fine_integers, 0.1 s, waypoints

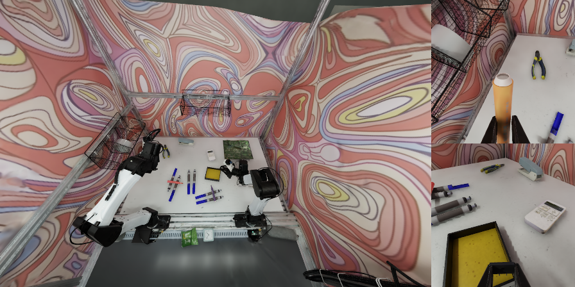R 339 -135 84, 46 83 -32, 87 -49 -2, 24. L 295 324 322, 66 52 -54, 42 -85 -31, 14. Camera -135 -55 921, 66 -3 -75, -2 -100 3
33861,-13492,8362,-18657,-10735,-13253,2366,29527,32400,32223,-23745,-3512,-11420,1433

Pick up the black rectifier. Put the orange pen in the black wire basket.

33879,-13490,8379,-18577,-10716,-13183,0,29281,37663,38995,-20296,-8918,-12918,0
